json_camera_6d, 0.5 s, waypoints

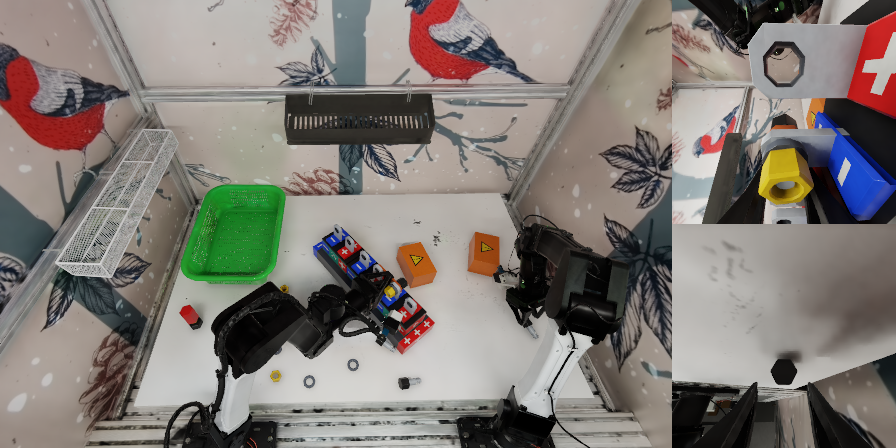R 513 248 896, 16 90 41, 93 -28 25, 46. L 128 142 857, 80 -45 40, -1 65 76, 31. Camera 887, 0 -64 -77
{"right": {"position": [0.513, 0.248, 0.896], "rotation": [-0.340, -0.340, 0.877, 0.926, -0.282, 0.250], "gripper": 0.046}, "left": {"position": [0.128, 0.142, 0.857], "rotation": [0.603, 0.613, -0.510, -0.011, 0.646, 0.763], "gripper": 0.031}}

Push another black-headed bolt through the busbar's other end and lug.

{"right": {"position": [0.515, 0.263, 0.911], "rotation": [-0.326, -0.353, 0.877, 0.930, -0.286, 0.231], "gripper": 0.046}, "left": {"position": [0.128, 0.142, 0.857], "rotation": [0.603, 0.612, -0.512, -0.010, 0.647, 0.762], "gripper": 0.000}}
